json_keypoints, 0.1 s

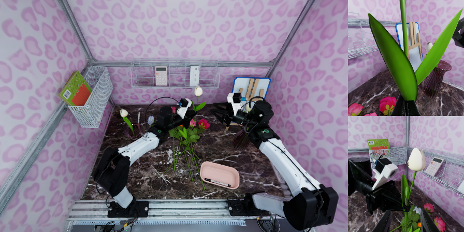R 344 -117 393, 50 86 -2, 86 -50 -1, 37. L 387 -41 314, 51 -86 -4, -86 -51 9, 4. Camera -103 68 885, 63 0 -77, -1 -100 -1
{"right": {"points": [283.2, -220.8, 394.9, 318.8, -102.7, 393.0, 368.4, -131.6, 392.3]}, "left": {"points": [326.6, 62.2, 319.3, 377.2, -47.2, 315.4, 397.4, -35.2, 313.2]}}

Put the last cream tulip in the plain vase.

{"right": {"points": [283.2, -220.8, 394.8, 318.7, -102.6, 392.9, 368.5, -131.7, 392.2]}, "left": {"points": [322.1, 64.4, 332.3, 372.9, -44.8, 334.7, 390.2, -34.9, 333.7]}}
